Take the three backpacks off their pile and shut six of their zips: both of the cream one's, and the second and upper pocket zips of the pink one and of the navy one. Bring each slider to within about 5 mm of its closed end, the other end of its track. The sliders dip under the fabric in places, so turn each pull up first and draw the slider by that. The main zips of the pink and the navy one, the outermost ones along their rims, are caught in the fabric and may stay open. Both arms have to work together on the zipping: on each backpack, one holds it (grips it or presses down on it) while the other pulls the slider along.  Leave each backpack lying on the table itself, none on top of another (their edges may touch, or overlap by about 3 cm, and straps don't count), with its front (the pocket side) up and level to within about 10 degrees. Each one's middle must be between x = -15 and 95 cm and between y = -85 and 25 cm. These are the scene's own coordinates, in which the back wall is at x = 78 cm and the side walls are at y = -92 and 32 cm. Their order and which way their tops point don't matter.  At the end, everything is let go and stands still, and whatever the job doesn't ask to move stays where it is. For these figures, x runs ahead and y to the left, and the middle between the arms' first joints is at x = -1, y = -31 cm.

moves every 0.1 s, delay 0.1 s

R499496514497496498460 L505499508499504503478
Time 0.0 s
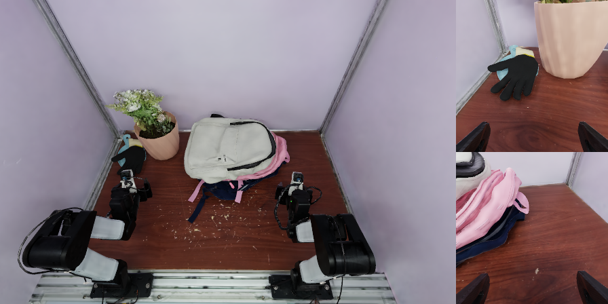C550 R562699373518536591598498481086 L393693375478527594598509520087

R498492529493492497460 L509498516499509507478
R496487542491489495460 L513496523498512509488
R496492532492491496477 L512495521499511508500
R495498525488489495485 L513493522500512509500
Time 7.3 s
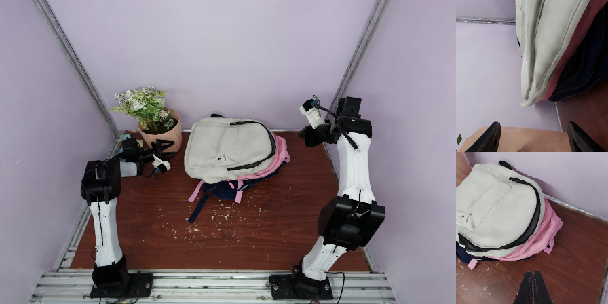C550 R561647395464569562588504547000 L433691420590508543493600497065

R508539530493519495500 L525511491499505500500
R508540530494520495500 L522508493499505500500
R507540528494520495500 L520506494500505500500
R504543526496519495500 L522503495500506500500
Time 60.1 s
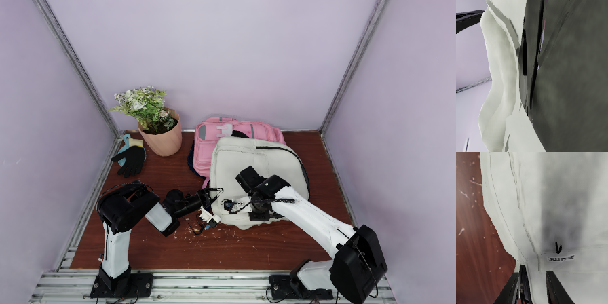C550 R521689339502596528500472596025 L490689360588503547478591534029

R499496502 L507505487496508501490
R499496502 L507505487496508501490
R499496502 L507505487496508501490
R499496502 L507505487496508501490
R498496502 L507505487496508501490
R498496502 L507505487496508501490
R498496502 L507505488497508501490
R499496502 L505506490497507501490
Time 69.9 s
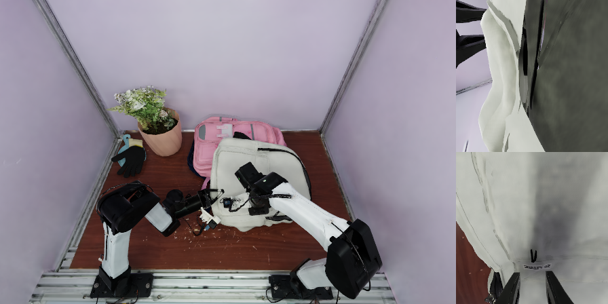C550 R520688346502594533491467594024 L490689359590503544480592534029

R500487501 L504507492497505502490
R499486503503500502500 L504507492497505502490
R499486504503501502500 L505507492497505502490
R499486505504501502500 L505507492497506502490
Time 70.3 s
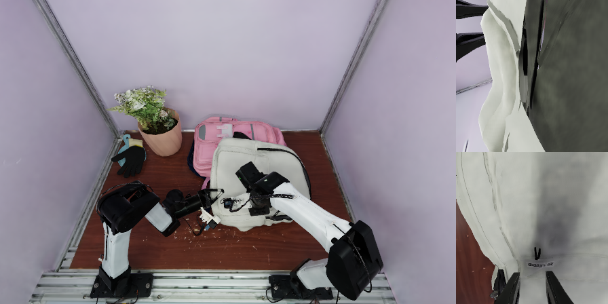C550 R520688345502595532490468594024 L490689359589503545480592534029

R499486505504501502500 L505506492497506502490
R499486505504501502500 L505507492497506502490
R499486505504501502500 L505507491497506502490
R499486505504501502500 L505507491497506502490
R499486505504501502500 L505507492497506502490
R499486505504501502500 L505507491497506502490
R499487505504500502500 L505507491497506502490
R500489504503500502500 L505506491497506502490
R501493502 L505507491497506502490
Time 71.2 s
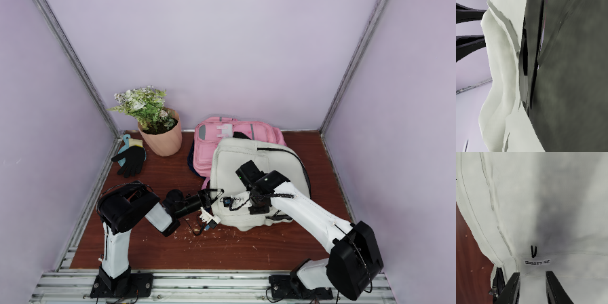C550 R520686345500594533491467594024 L490689359589503545480592534029

R501495501 L505507491497506502490
R501496501 L505507492497506502490
R501496501 L505507491497506502490
R500496501 L505507491497506502490
R500496501 L505507491497506502490
R500496501 L505507491497506502490
R501496501 L505507491497506502490
R500496501 L505507492497505502490
R500496501 L504507493497505502490
R500497501 L504507493497504502490
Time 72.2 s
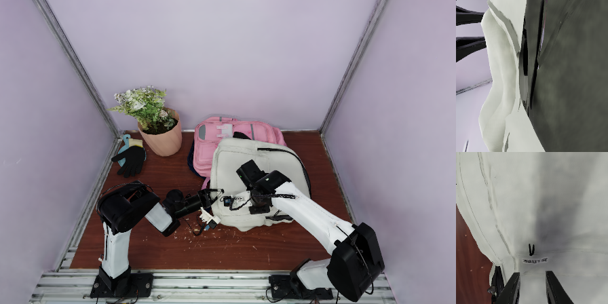C550 R520686345500594534491466594024 L490689359590503544480592534029

R501506504502502496500 L503506494497504502490
R502514507503503492500 L503506495497503502490
R503522509503504490500 L503506495497503501490
R502526508502505490500 L503506495497503501490
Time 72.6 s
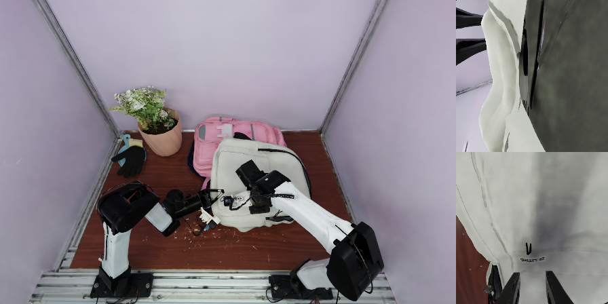C550 R521686346503594535491466593024 L490689359590503544480592534029

R502524507502504492500 L503506495497503501490
R501520506502503494500 L503506495497503501490
R501517505502502496500 L503506495497503502490
R500517504501502497500 L503506495497503502490
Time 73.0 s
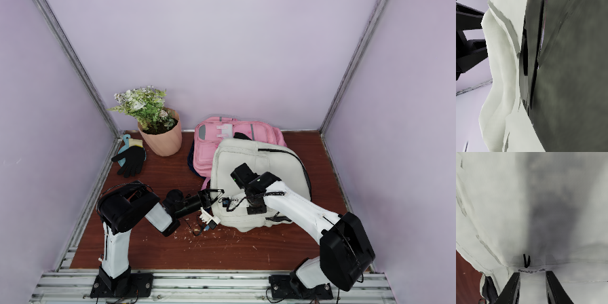C550 R521691348510593536491465593024 L490689358590503543480592534029

R500517503 L502505496497502501490
R498517501499501499500 L501505497498502501490
R497517499 L501505498
R497517497498500500500 L501504498
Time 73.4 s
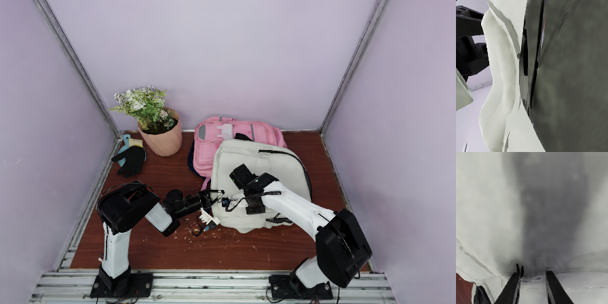C550 R520694350511592536491464593024 L491689358591504542480592534029

R498515497 L501504498
R498514497 L501504498
R499513497 L501504498
R499513497 L502503498
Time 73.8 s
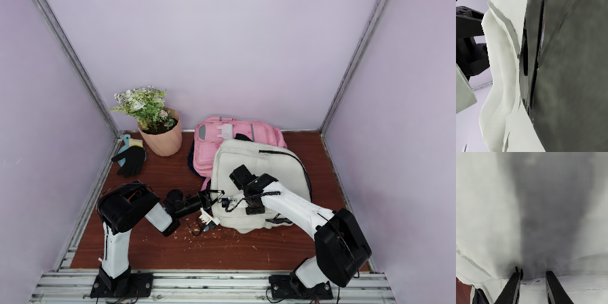C550 R520695350511592537492464593024 L491690358591504542480592534029

R499513497 L501503498
R499513497 L501503498
R499512497 L501503498
R499512497 L502503498
R499512497 L502503498
R499512497 L501503498
R499512497 L501503498
R499511497 L501503498
R499510497 L502502498497501500490
R499509497 L501502498497501500490
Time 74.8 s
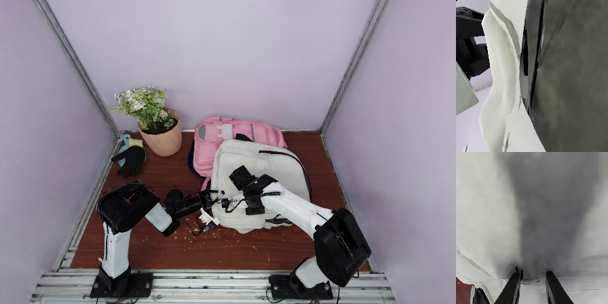C550 R520695350511592537491464593024 L491690358591505542479592535029

R499509497 L501502499497501500490
R499509497 L501502499497501500490
R499509497 L501502498497501500490
R499509497 L501502498497501500490
R499509497 L501502499497501500490
R499509497 L501502499497501500490
R499509497 L501502498497501500490
R499509497 L501502498497501500490
R499509497 L501502498497501500490
R499509497 L501502498497501500490
R499509497 L501502498497501500490
R499509497497500500477 L501502499
R499509497497500500477 L501502499
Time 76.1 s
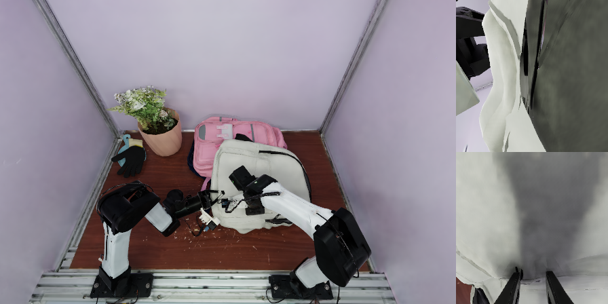C550 R520696349512592537491464593017 L491690358591505542479592535029

R499508499498500500490 L501502499
R498507500
R498507500
R498507500
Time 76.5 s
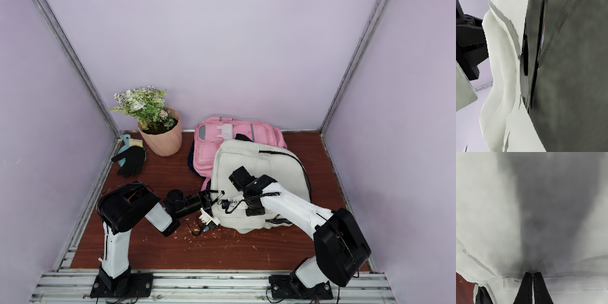C550 R520696349512593536491465593000 L491690358591505542479592534029

R498507500
R498507500
R498507500
R498507500
R498507500
R498507500
R498507500
R498507500
R500493496499499503524
R501480491499498506524
R502468487499497509518
R503458484500496510500 L499500502
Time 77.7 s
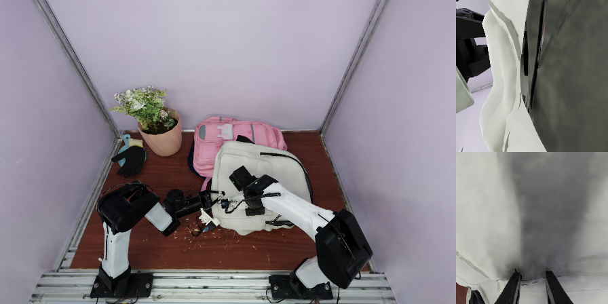C550 R520694348509593536491465593023 L491690357592505539482593531029

R503463489501497507500 L497500505504497502490
R503473494501498505500 L497500505506497502490
R503486497 L497500504506497502490
R504491498 L498499504506497502490
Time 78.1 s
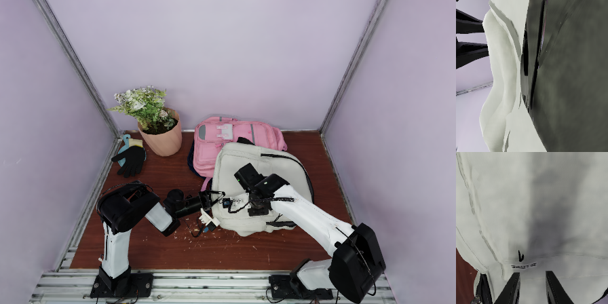C550 R519687345501593536492464593024 L491690356592506538483594528029

R503490500 L498499504506497502490
R503489500 L497500504506497502490
R503489501 L497500505506497502490
R503489501 L497499505506497502490
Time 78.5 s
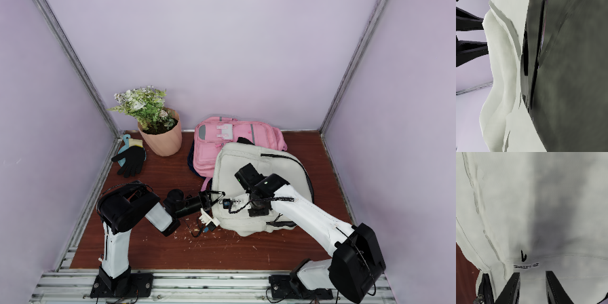C550 R520687344501594535491465593024 L491690356592506538483595528029

R503489502 L497499504506497502490
R503489502 L498500504507497502490
R503489502 L498499504507497502490
R503489502 L497499504507497502490
R503489501 L497500505507497502490
R502489501 L497500505507497502490
R500491501 L497500504507497502490
R500493501 L498500504507497502490
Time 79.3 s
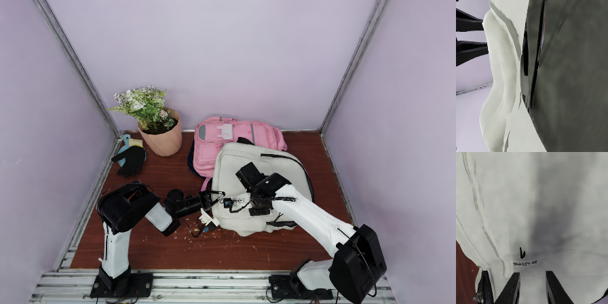C550 R520686344501594535491465593024 L491690356592506538483595528029

R500494501 L498500504507497502490
R500494501 L497500504507497502490
R500494501 L497500505507497502490
R500494501 L497500505506497502490
R500496501 L497500504507497502490
R500498500 L498500504506497503490
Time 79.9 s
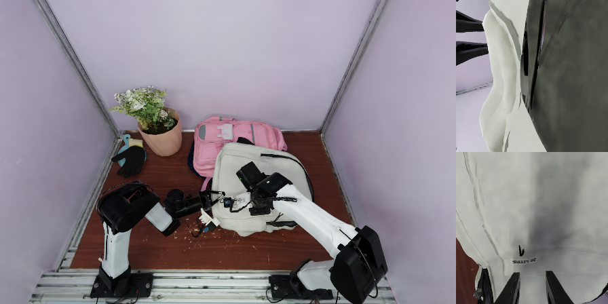C550 R520685344500593536491464593024 L491690356592506538483595528029

L498500504507497503490
L497500504507497502490
L497500505507497502490
R502509499497504496500 L497500505507497502490
R503518498495507491500 L498500504507497503490
R503525498494509489500 L498500504507497503490
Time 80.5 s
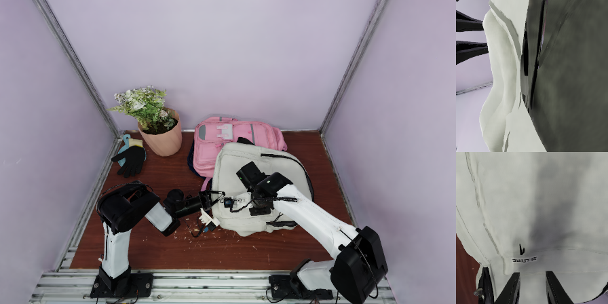C550 R521685344502594535492465593024 L491690356592506538483595528029

R504528498494509488500 L497500504507497502490
R503521498496508491500 L497500505507497502490
R503517500498506494500 L497500505507497502490
R502515501499504496500 L497500504507497503490
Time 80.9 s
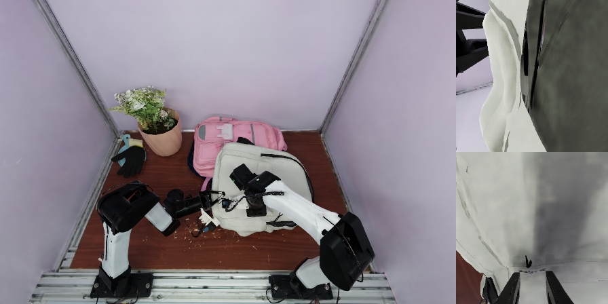C550 R521691344511595529496471596024 L491690356592506538483595528029

R501515501499502497500 L498500504507497503490
R500516501499501497500 L498500504507497503490
R500518500498501497500 L497500504507497502490
R499520498497501497500 L497500505507497503490
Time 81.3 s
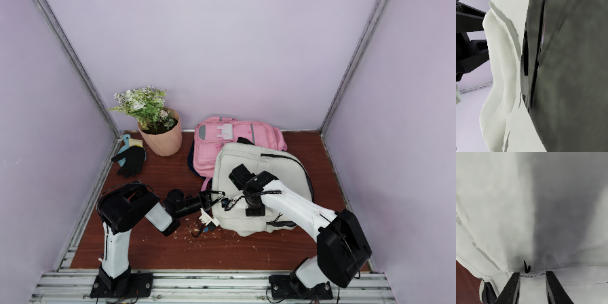C550 R521693345512595529497471596024 L492690356592506538483595528029

R499520496497501498500 L497500505507497503490
R500517496497501498500 L497500505507497502490
R500515495497501498500 L498500504507497502490
R500513496498501498500 L498500504507497503490
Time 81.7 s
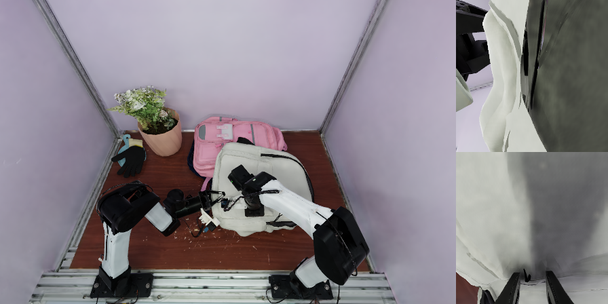C550 R520695345512595529498471596024 L492690356592506538483595528029

R501513496498501498500 L498500504507497503490
R501512496498500498500 L497500505507497503490
R501512495497500497500 L497500505507497502490
R502512495497500497500 L497500505507497502490
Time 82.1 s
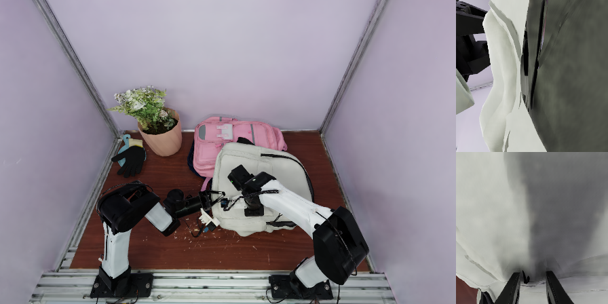C550 R520695346512595529498471596024 L492690356592506538483595528029

R502512495497500497500 L498500504507497503490
R502512495497500497500 L498500504507497503490
R502512495497500497500 L497500504506497503490
R502512495497500497500 L497500505507497503490
R501511495498500498500 L497500505507497503490
R500507496 L497500504507497502490
R500504497 L498500504506497502490
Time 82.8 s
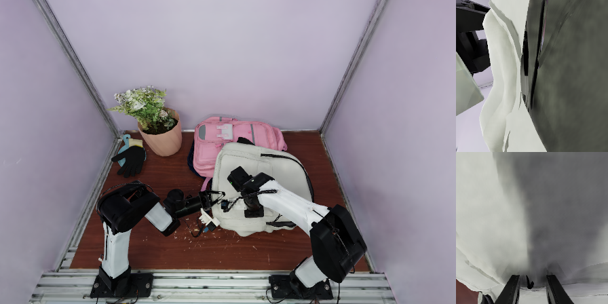C550 R520697345514595528497473596024 L492691356592506538482594528029

R500503497 L498499504506497502490
R500503497 L497499504506497502490
R500503497 L497499505506497502490
R500503497 L497499505506497502490
R500503497 L497499504506497502490
R500503497 L498499504506497502490
R500502498 L498499504506497502490
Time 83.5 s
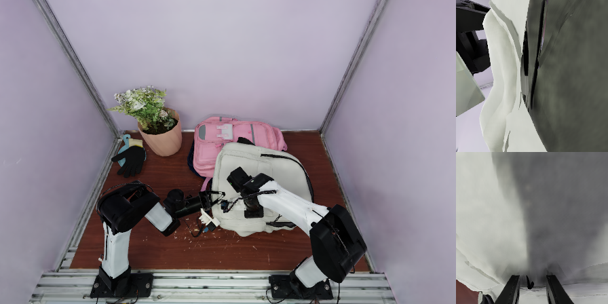C550 R520697345514595528498472596024 L492691356592506538482594529029

R500502498 L497499505505497501490
R500502498 L497499505505497501490
R500502498 L497499505505497501490
R500502498 L498499504505497501490
R500502498499500500477 L498499504505497501490
R500502498499500500477 L498499504505497501490
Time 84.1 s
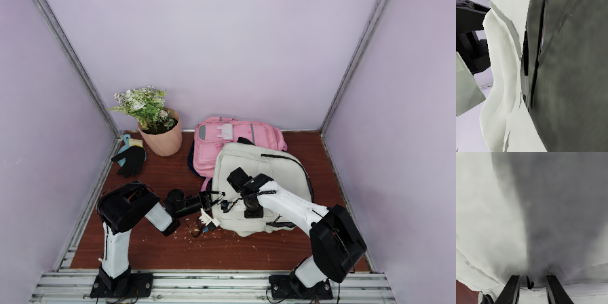C550 R520697345514595528498472596017 L492691356592506538482594529029

R500501498499500500490 L497498505505496501490
R500501498499500500493 L497498505505496501490
R500501498498500500493 L497498505505496501490
R500501498498500500493 L497498505505496501490
R500501498 L497498505505496501490
R500501498 L497498505505496501490
R500501498 L497498505505497501490
R500501498 L497498505504497501490
R500501498 L497498505504497501490
R500501498 L498498504504497501490
R500501498 L498498504504497501490
L497498504504497501490
L497498505504497501490
L497498505504497501490
L498498504504497501490
